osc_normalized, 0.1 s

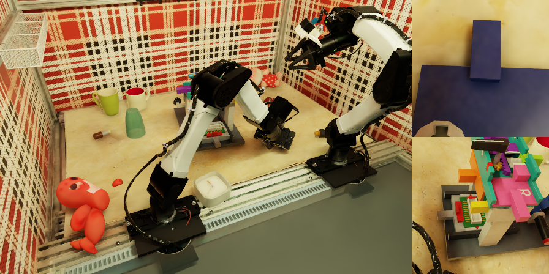R 185 -195 317, 39 80 -46, 92 -32 22, 36. L 188 -193 14, 42 -57 -71, -81 -58 -1, 89. Camera -517 394 640, 75 -32 -58, -39 -92 0

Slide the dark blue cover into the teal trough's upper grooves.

[0.000, 0.000, 0.000, 0.000, 0.000, 0.000, 0.20, 0.000, 0.000, 0.000, 0.000, 0.000, 0.000, -0.88]
